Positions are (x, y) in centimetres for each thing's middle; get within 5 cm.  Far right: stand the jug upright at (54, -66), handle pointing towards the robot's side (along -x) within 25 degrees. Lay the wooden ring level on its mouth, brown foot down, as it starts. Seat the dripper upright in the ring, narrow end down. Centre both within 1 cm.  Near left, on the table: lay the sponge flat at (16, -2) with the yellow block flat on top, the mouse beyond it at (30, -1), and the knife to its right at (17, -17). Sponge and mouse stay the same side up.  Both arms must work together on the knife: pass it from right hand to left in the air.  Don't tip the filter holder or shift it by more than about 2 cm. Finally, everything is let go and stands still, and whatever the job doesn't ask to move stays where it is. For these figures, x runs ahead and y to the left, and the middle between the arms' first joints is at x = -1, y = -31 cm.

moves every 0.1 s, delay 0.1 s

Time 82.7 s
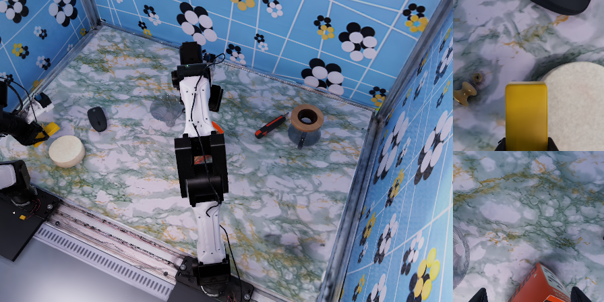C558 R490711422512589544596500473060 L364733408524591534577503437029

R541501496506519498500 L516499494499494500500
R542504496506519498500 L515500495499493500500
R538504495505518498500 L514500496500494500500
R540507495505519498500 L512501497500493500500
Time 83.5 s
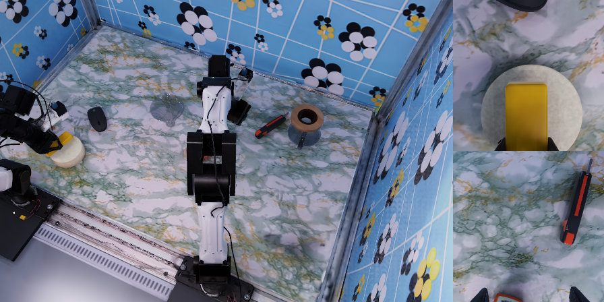C558 R511721420529587540581500442057 L374736402523593530578501437029

R534529494502519497500 L507507507505496499500
R532531495501517497500 L506504510505496498500
R528529495501515497500 L504501511506497498500
R524525495501512497500 L504499512506497498500
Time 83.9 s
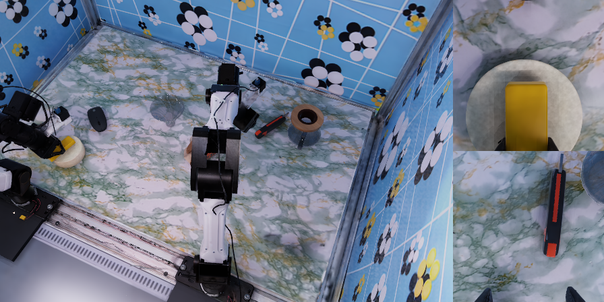C558 R518729419536586537571501429053 L375739400521593529579501439029

R521520495501511497500 L504499512506498498500
R518516495501509497500 L503498511506498498500
R516514495500507498500 L504498511506499498500
R515513495499505498500 L504497510506499498500
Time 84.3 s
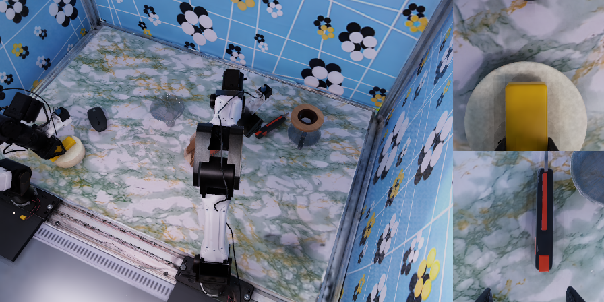C558 R522735420539585535565502424053 L375741401521593530580501440029

R514513495499504498500 L504498510505499499500
R513513495499503498500 L503497510505499499500
R512513495498502498500 L503498510505499499500
R512514495498502498500 L503498510505499498500
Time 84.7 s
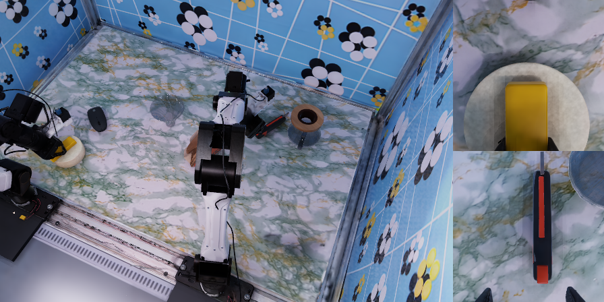C558 R524737421540585535563503422053 L375742401521593531580501440029

R510512494498502498500 L503498509505499498500
R508509493498501498500 L504497509505499499500
R507506492498501498500 L504496509505499499500
R507506492497501498500 L503495509505499499500
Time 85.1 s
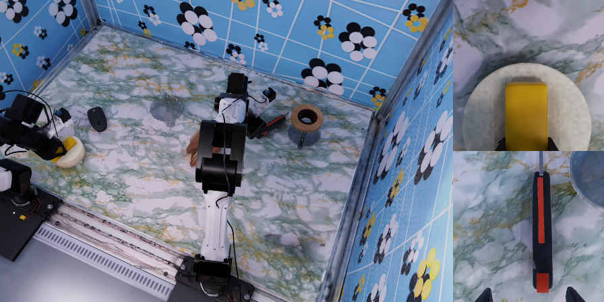C558 R525739421540585535562503422053 L375742401521593531580502440029

R507505491497501498500 L503495509504499498500
R507505491497501498500 L503496507504499499500
R506505492497501498500 L502497505503499499500
R505502495 L501497504
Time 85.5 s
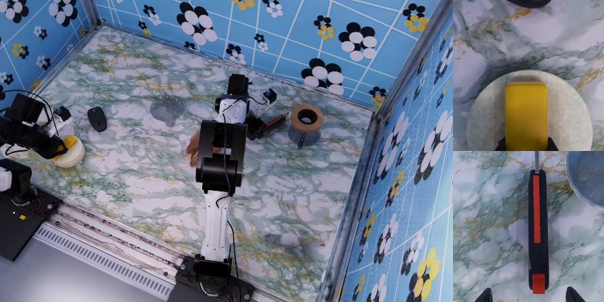C558 R526740420541585534562502421053 L376742403522592533580502441029

R503500498 L500499502
R501500498
hold
hold
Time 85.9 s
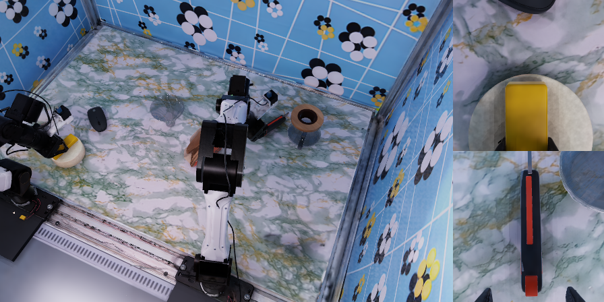C558 R527740419542585533562500421053 L376741403522591535581503441029

hold
hold
R503506501500499500500
R506512503500498500500
R509516506
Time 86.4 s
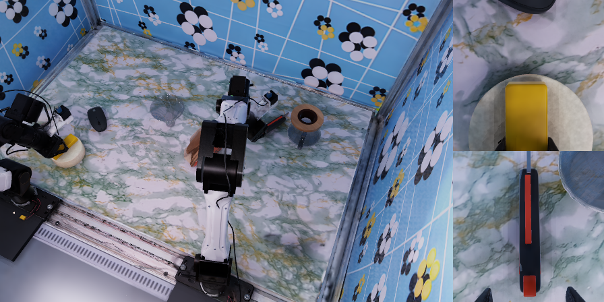C558 R528741419542585532562499421053 L376741403522591535581503441029

R509519508
R504514508
R502511509
R501509510502498502500
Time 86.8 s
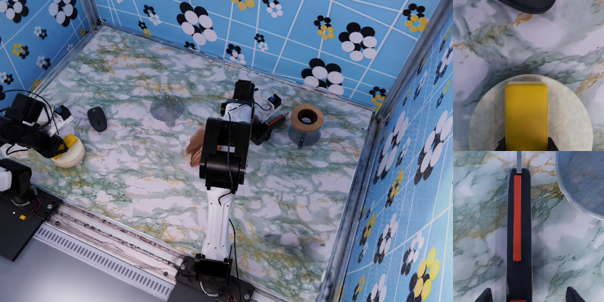C558 R531746419543585531562497422053 L376741403522591535581503441029

R502510510502499502500
R501509508502499502500
R500507510503499502500
R500505511503498502500
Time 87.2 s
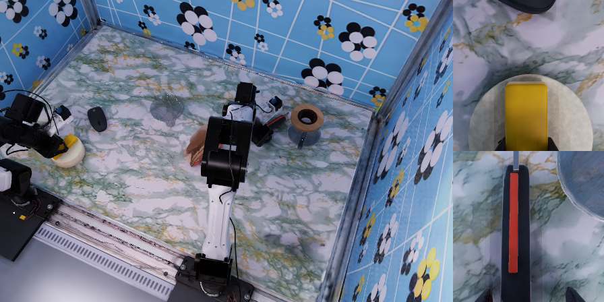C558 R532749420543585531562497422053 L376741403522591535581503441029

R500507511503499502500
R501508510502499502500
R499505510503499502500
R499501510503499502500
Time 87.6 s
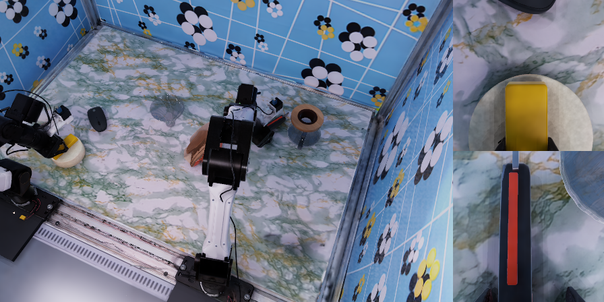C558 R533751420544585531562497422053 L376741403522591535581503441029

R498499509503498502500
R498500508503498502500
R498499508503499503492
R497500508502499503492
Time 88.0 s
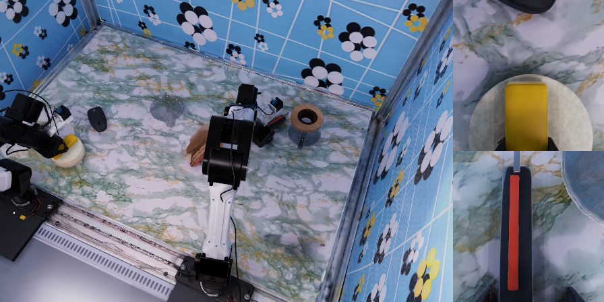C558 R533751421543584532562498422050 L376741403522591535581503441029

R497500506502499502484
R498499506502499502484
R499499504501500501484
R499499503501500500484
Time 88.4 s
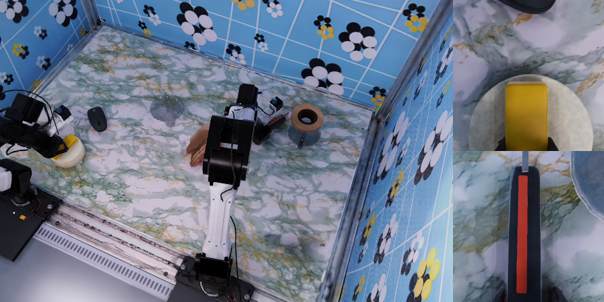C558 R533751422541585533563499422030 L376741403522591535581503441029

R500498502500500500484
R500498500500500500486
R500498500500500500487
R500499500500500500492
